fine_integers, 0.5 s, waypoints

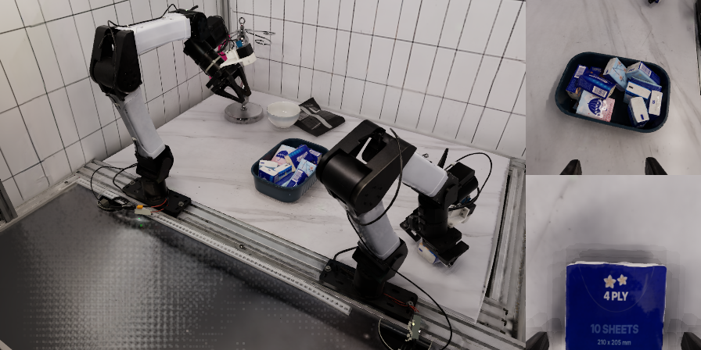R 179 -398 21, 29 -17 -94, -49 -87 0, 88. L 246 170 246, 13 -75 -65, -98 -18 0, 44. Camera -589 -391 718, 69 41 -59, 52 -86 1
17857,-39776,2131,29136,-7685,4951,8845,24632,16972,24648,18798,-15729,8620,4408

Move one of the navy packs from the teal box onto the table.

17689,-37731,8002,29451,-6689,5129,8938,24633,16972,24652,18798,-15724,8605,4474
